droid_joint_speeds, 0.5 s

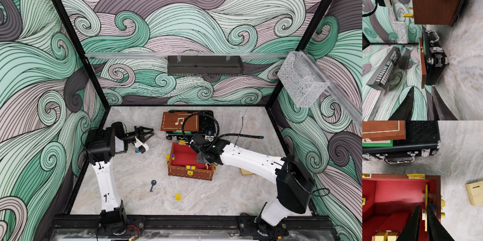R joints 50 95 68 -46 25 52, 283 -80 119, 51 -7 -86, -11 -99 2, 14. L joints 10 131 60 52 79 108, 451 213 83, 34 -94 -5, -2 5 -100, 33. Camera -139 40 871, 65 1 -76, 0 -100 0

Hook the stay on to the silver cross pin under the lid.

[-0.01, 0.03, -0.05, 0.08, 0.00, -0.01, 0.84, 0.00, 0.00, 0.00, 0.00, 0.00, 0.00, 0.64]
